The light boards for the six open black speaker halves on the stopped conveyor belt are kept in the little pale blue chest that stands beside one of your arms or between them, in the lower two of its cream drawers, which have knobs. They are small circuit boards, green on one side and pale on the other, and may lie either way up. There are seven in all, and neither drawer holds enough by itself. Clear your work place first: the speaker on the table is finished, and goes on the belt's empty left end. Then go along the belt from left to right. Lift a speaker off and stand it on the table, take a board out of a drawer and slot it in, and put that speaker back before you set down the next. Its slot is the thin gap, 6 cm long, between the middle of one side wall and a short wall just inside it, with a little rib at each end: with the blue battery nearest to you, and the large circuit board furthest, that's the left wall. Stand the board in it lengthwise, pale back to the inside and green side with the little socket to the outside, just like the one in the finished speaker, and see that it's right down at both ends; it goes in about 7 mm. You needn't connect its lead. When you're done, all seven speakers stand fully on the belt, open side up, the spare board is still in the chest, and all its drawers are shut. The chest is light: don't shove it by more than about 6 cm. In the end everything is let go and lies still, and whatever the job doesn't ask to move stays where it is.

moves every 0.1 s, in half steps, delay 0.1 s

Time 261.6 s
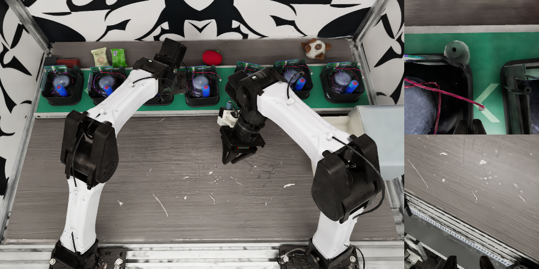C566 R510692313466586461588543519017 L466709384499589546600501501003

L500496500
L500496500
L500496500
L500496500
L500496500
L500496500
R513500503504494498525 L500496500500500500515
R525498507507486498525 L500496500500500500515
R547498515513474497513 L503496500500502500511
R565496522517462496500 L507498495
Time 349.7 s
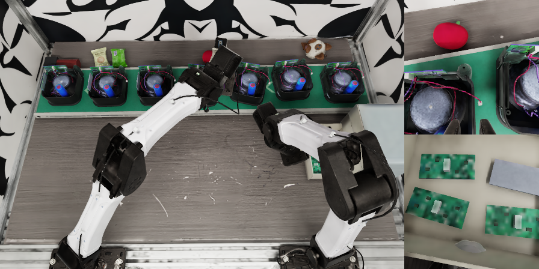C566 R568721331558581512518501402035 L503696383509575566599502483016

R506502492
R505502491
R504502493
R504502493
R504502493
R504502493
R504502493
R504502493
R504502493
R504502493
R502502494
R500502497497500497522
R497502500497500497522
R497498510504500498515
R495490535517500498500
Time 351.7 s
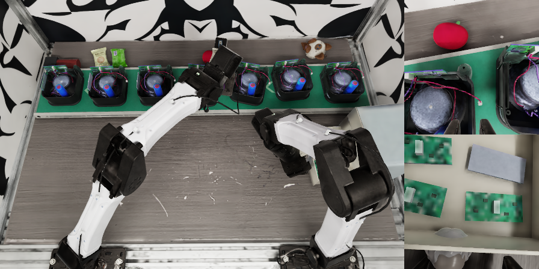C566 R567721322558582498520483404055 L503696383509575566599502484016

R456432588535464511466
R457436597534456512482
R454440604533450514500
R451440617534446515500 L499502479502504507500
R447438627536446516500 L496504458503508513500
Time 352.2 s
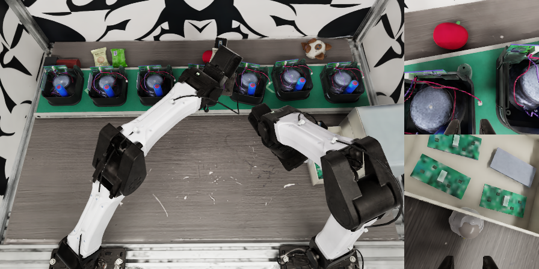C566 R563716324553585505542479412022 L503696382509575566599502484016

R449434632537450518500 L492506431506514521500
R453434633537456518500 L496492419512520523500
R457432628539460516500 L499480422518522522500
R463430627539464516500 L500476428522522521500
R463430627540464515500 L496482432521520522500
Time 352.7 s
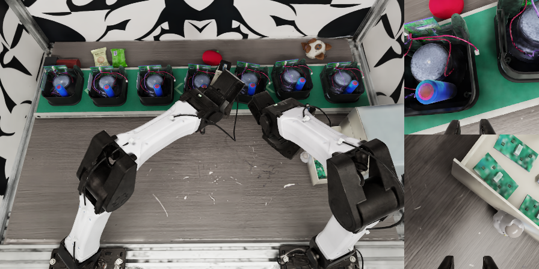C566 R557713333541590513568479429022 L501700366504576565595517474016

R463430627538466513500 L492490431519520524500
R461428633538466513500 L491492428518520525500
R461428639537466512500 L491494426518520528500
R463430640534466512500 L491494426518518528500
R463430643532466511500 L490496424516518528500
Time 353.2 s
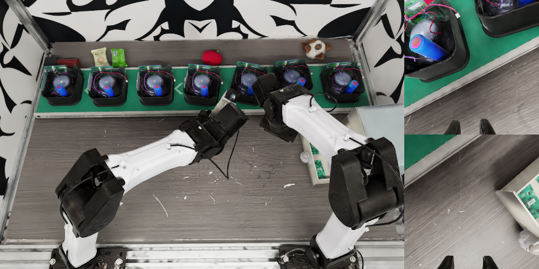C566 R552707344529593520583485447022 L500700349502571570586535462016

R462426647532466511500 L488498423514518530500
R470434625535476508500 L487496450512510520500
R472434622533478507500 L487498453511510522500
R471432624532476508500 L488502446509512523500
R465424647534472509500 L483508432509514530500
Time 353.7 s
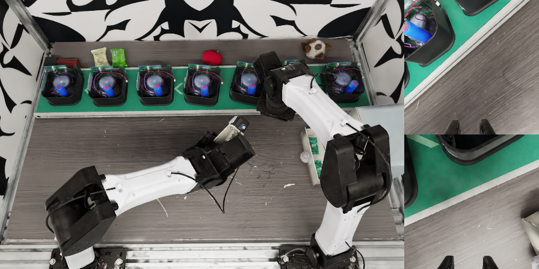C566 R548703356519596521593489464022 L500700335500567574574549455016

R474432626535480508500 L485506449505510525500
R476432617533480507500 L485506449504510527500
R478434612532480505500 L489504447505512532500
R474430626533478507500 L493504440506518543500
R481436608535486505500 L504504436505522551500
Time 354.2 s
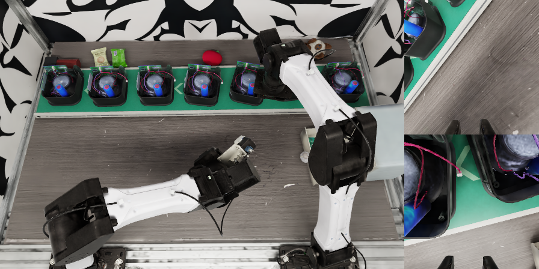C566 R543698369510597522598495480022 L501701323498565576562561450016

R488444584534492502500 L513502440507524555500
R495452566533500501500 L515504450507524558500
R495452569536502501500 L511514452506524562500
R496450574539504503500 L507516454506524565500
R495450579540506502500 L508514455508524563500
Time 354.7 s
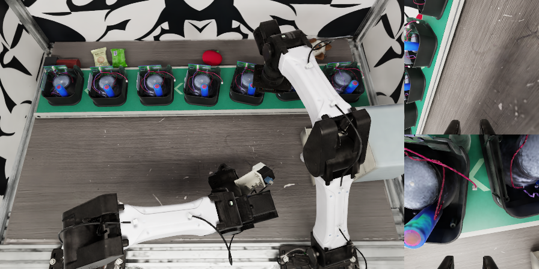C566 R542697372507598520599495486022 L509699311495561579535575444016

R496454574539506503500 L510512459508526563500
R497460567534506502500 L509510466511526563500
R495474553527504502500 L511510470511528563500
R494478542522504502500 L510510475510526560500
R493482533517502504500 L501512483508520550500
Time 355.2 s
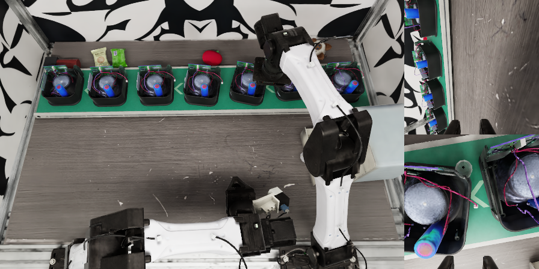C566 R542693377508595530599496485022 L516699302493555583502583445016

R494486523513502503500 L500512487509518546500
R496490515507502504500 L499512489507516542500
R496494507 L502512488508516538500
R499496502 L502514488508514535500
L499516492507512532500
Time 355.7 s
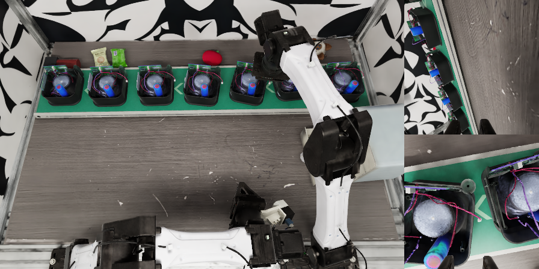C566 R541691381507593536599499484022 L519698299493551586480583448016

L501516493506510531500
L501514493506510531500
L501514493506510531500
L497514495505508525500
L491516498504504521500
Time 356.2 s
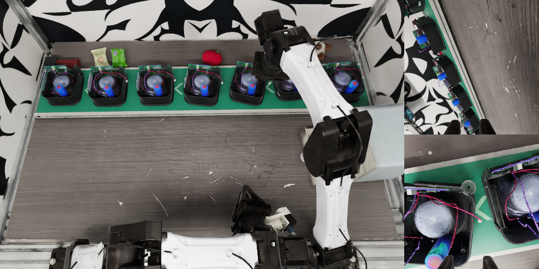C566 R541691381507593537599499484022 L521698297494549587469582452016

R498502496 L490518502503502518500
L490518502504502517500
R498502496 L492518501503502515500
L492516501503502513500
L494510501501500508500
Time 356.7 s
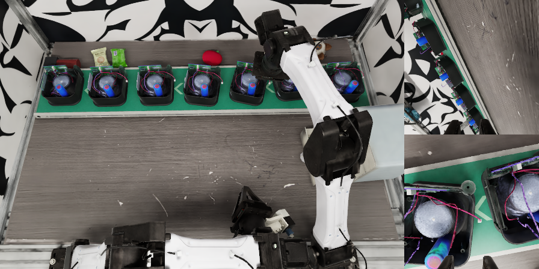C566 R541691381507593536599499483022 L520699296492548588464581453016

L496504502
L497502500
hold
hold
hold
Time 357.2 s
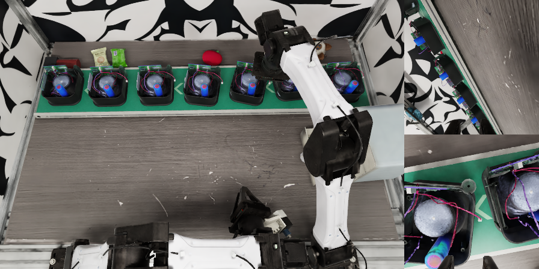C566 R541691381507593536599499484022 L520700297491547588461579454016

hold
R502512501500504500500
R505522504500510500500
R505544507501514498500
R507556511503516500500
R505548512504514498500
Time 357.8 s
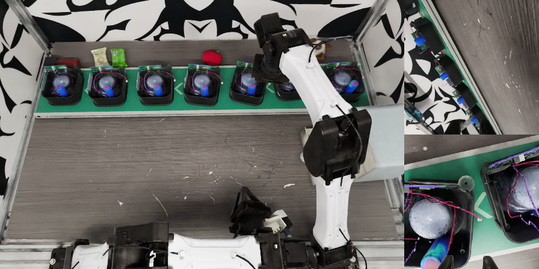C566 R542695380508594534598499480022 L520700297491547588461579454016

R506540515505510497500
R503534518507506498500
R506540515505504497500
R505536512
R503530513
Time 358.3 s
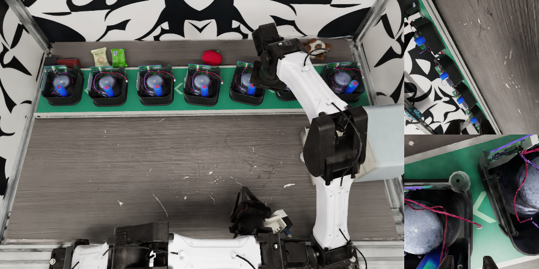C566 R542702380509594534597500475022 L520700297491547588461580454016

R503526513
R505528509
R506528508
R506528508
R505528509
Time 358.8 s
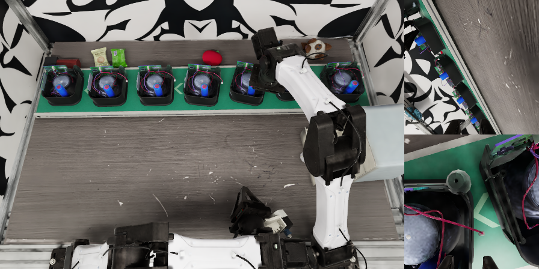C566 R542706381508593535597500475022 L520700297491547588461580454016

R505524509
R506518508
R505518507
R506518505
R507518504
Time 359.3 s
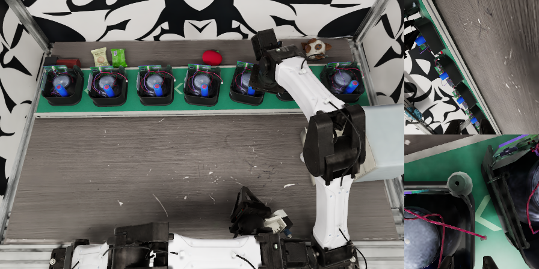C566 R542707381508593536597501475022 L520700297491547588461580454016

R507518504
R506518502
R503514503
R502510501
R502504501
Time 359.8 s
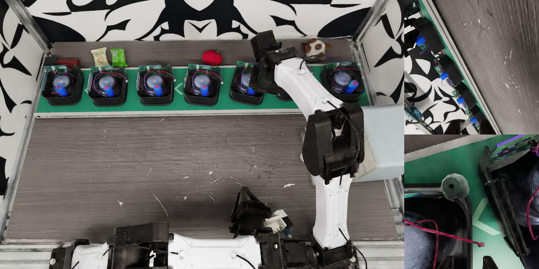C566 R542709382510593536597499475022 L520700297491547588461580454016

hold
hold
hold
R498498499500500500478
R500498500500500500478
R500498500500500500493
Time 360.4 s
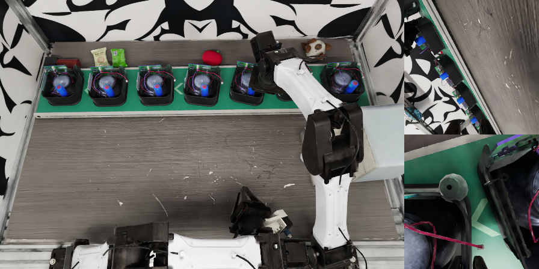C566 R543709382511593536597499474005 L520700297491547588461580454016

hold
R500490500
R500482500
R500466497
R499452494
R499442476500498500498
R496434463504496501498
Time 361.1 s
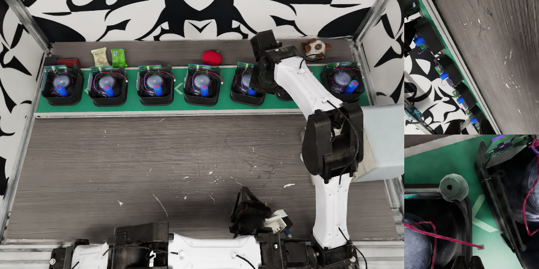C566 R543708381511594533597497474003 L520700297491547588461580454016

R494434438506494502498
R490430414507492504498
R487430422510490503497
R479432431513488506498
R477432440518486507497
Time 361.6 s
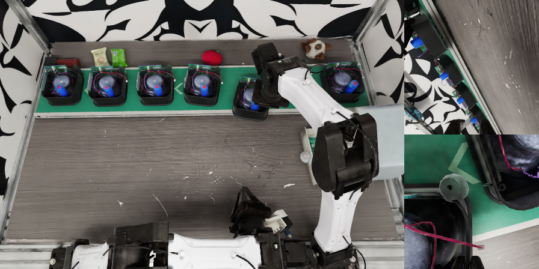C566 R544706365513595528597494477003 L520700297491547588461580454016

R477432440519484508497
R475430438521480509498
R474432440522476511498
R473436447524476512498
R475454448523474513497
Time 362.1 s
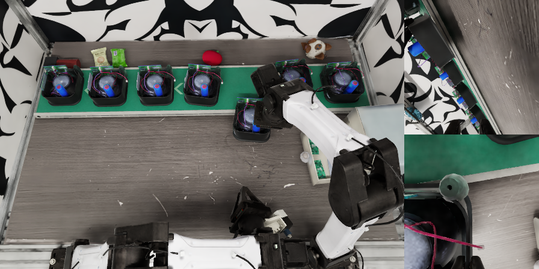C566 R543704347511596527599492487003 L520700297491547588461580454016

R475472451521474515497
R475480467520478514498
R474494478519482515498
R471500494521486515498
R471496504523490516498
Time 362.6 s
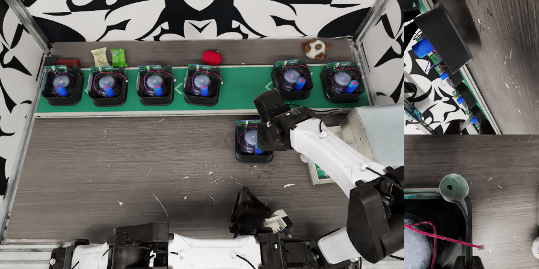C566 R544709334508596528600492498003 L520700297491547588461580454016

R470494514521492515498
R468488526523492516498
R467482530523494516498
R470484527521494515497
R473488524517494514498
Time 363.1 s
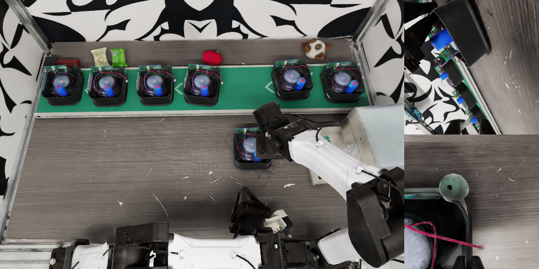C566 R544715332506595531600493499003 L520700297491547588461580454016

R475490521514494511497
R478492518512494510497
R479496513510496510498
R479500513508496509498
R481502510506496508498
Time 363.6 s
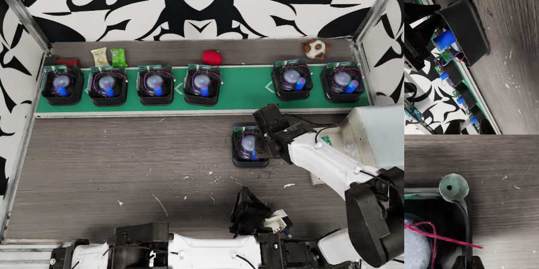C566 R543716333504594535600496499003 L520700297491547588461580454016

R482504509506496508498
R485502506505494507498
R486502504503496505498
R487500503502496504498
R487500503502496504498
